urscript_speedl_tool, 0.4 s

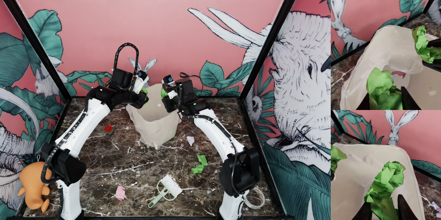R 10 634 585, -46 56 69, 84 0 55, 35. L -100 621 577, 43 69 58, 82 -2 -57, 36. Camera 912, 0 78 63, 100 0 0

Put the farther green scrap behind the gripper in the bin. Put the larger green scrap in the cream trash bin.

speedl(in_tool([-0.027, -0.020, 0.008, 0.01, 0.03, 0.03]), a=5) # right
rq_move(182) # right
speedl(in_tool([0.002, 0.001, 0.026, 0.01, -0.02, -0.02]), a=5) # left
rq_move(179) # left
